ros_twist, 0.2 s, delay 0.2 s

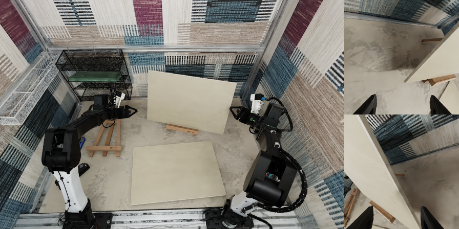R 430 -387 230, 83 44 -33, 18 -78 -60, 60. L 516 155 138, 50 -71 -50, -40 -70 59, 63. Camera -114 -63 879, 63 -1 -78, -2 -100 -1

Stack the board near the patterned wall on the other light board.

right_twist: {linear: {x: 0.009, y: -0.006, z: -0.002}, angular: {x: -0.11, y: -0.14, z: 0.15}}
right_gripper: {position: 0.061}
left_twist: {linear: {x: 0.016, y: -0.029, z: 0.006}, angular: {x: -0.05, y: -0.24, z: -0.26}}
left_gripper: {position: 0.064}
